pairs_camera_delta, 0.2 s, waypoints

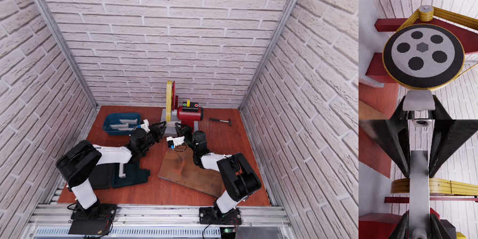R -10 39 863, -60 -59 54, 2 -68 -73, 27. L -84 33 866, 60 -56 57, 7 -68 -73, 28. Camera 887, 3 -65 -76

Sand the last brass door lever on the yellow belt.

R: position x=+4 y=-2 z=-1 rotation rx=+0.5 ry=+0.1 rz=+0.4 grip=-27 | L: position x=+4 y=-1 z=-2 rotation rx=+0.4 ry=+0.4 rz=+0.1 grip=-3
